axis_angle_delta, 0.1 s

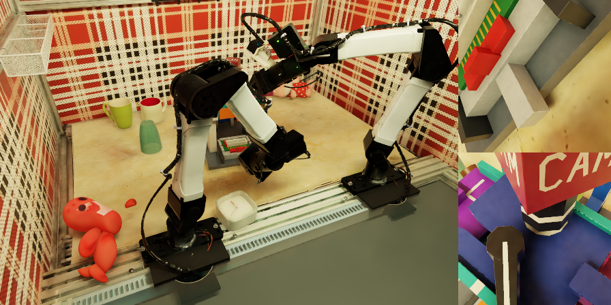R 281 -16 252, 70 41 -59, 50 -86 -1, 31. L 181 44 48, 79 3 -62, -53 -47 -70, 0. Camera -517 394 640, 75 -32 -58, -39 -92 0

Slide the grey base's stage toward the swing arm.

right position: 0.1 -0.3 0.0; rotation: -0.63 -0.51 0.59 0.1; gripper: 3.0
left position: 0.0 0.0 0.0
